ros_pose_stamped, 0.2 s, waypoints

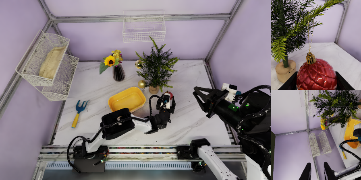R 151 -205 449, 79 57 -24, -23 -9 -97, 20. L 293 -162 157, 95 -32 -1, -32 -94 11, 56. Camera -128 16 908, 53 2 -85, 0 -100 -3
right_pose: {position: {x: 0.1508, y: -0.2048, z: 0.4486}, orientation: {x: -0.689, y: 0.379, z: -0.266, w: 0.558}}
right_gripper: {position: 0.0198}
left_pose: {position: {x: 0.2932, y: -0.1620, z: 0.1569}, orientation: {x: 0.707, y: -0.075, z: 0.687, w: 0.152}}
left_gripper: {position: 0.0560}

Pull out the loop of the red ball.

right_pose: {position: {x: 0.1508, y: -0.2048, z: 0.4485}, orientation: {x: -0.689, y: 0.379, z: -0.265, w: 0.558}}
right_gripper: {position: 0.0199}
left_pose: {position: {x: 0.2932, y: -0.1621, z: 0.1530}, orientation: {x: 0.707, y: -0.076, z: 0.687, w: 0.150}}
left_gripper: {position: 0.0517}
